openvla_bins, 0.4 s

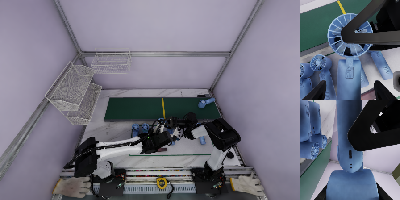R 81 153 819, -100 -3 1, 0 -40 -91, 56. L 52 209 782, 20 -10 97, 93 34 -15, 68. Camera 894, 1 -63 -78

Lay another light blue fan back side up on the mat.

128 128 128 128 128 128 115 128 128 129 128 128 128 190
